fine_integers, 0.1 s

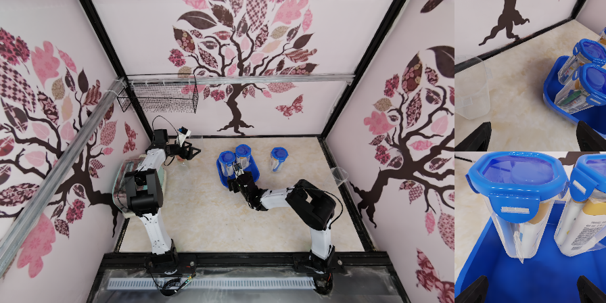R 390 19 82, 85 31 -43, 37 -93 5, 84. L 508 241 176, 51 -72 -48, -71 -66 24, 83. Camera -124 50 910, 63 2 -77, 0 -100 -2
38973,1924,8232,-24720,-5089,-15841,8400,50753,24134,17552,21605,-7631,11059,8347

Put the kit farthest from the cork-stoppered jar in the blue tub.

37576,-4564,12056,-24400,-4017,-16572,8484,50753,24134,17552,21582,-7634,11057,8464
